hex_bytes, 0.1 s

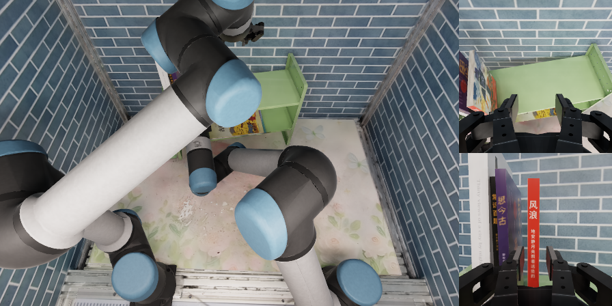R -131 613 616, -17 -17 97, 99 -1 17, 26. L 3 388 591, 1 76 65, 100 0 -2, 42. Camera 1000, -1 83 55, 100 2 0

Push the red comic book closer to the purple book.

8127FF7E7800800800B1C800800800800800800800
